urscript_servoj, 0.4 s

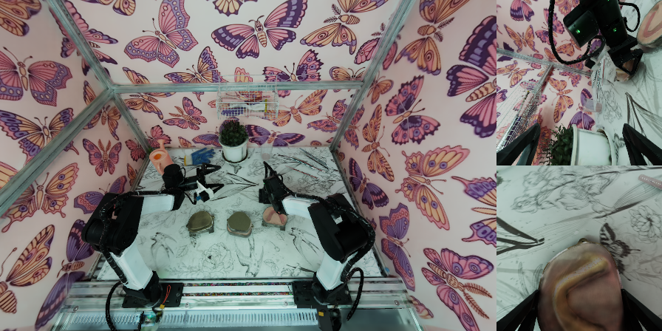R joints 26 104 51 1 15 19, 403 -160 29, 65 2 -76, 2 -100 -2, 89. L joints -10 108 51 51 64 81, 398 77 180, 27 -96 -4, -27 -4 -96, 95. Camera -49 -48 798, 64 0 -77, -1 -100 -1
servoj([0.4493, 1.8220, 0.8984, 0.0202, 0.2660, 0.3379]) # right
rq_move(17) # right
servoj([-0.1816, 1.8888, 0.8840, 0.8895, 1.1148, 1.4059]) # left
rq_move(1) # left

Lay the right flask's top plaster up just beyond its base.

servoj([0.4434, 1.8553, 0.8729, 0.1458, 0.3106, 0.3133]) # right
rq_move(95) # right
servoj([-0.1733, 1.9059, 0.8768, 0.8120, 1.1474, 1.4276]) # left
rq_move(0) # left
